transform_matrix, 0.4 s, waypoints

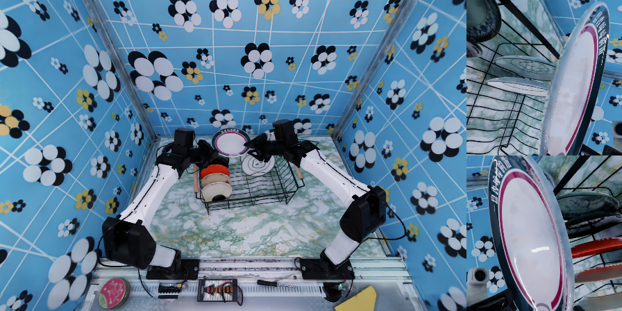R 399 -2 282, 45 74 -50, -27 -43 -86, 37. L 384 135 274, 60 -59 -55, 38 -40 84, 4. Camera -134 56 882, 64 1 -77, 0 -100 -1
right matrix: 0.853 -0.270 0.446 0.399 -0.522 -0.426 0.739 -0.002 -0.010 -0.864 -0.504 0.282; gripper: 0.037
left matrix: 0.710 0.376 0.595 0.384 0.704 -0.398 -0.588 0.135 0.015 0.837 -0.547 0.274; gripper: 0.004

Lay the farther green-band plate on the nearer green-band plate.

right matrix: 0.910 -0.089 0.404 0.385 -0.379 -0.571 0.728 -0.044 0.166 -0.816 -0.553 0.297; gripper: 0.038
left matrix: 0.614 0.414 0.671 0.393 0.789 -0.335 -0.515 0.180 0.012 0.846 -0.533 0.277; gripper: 0.000
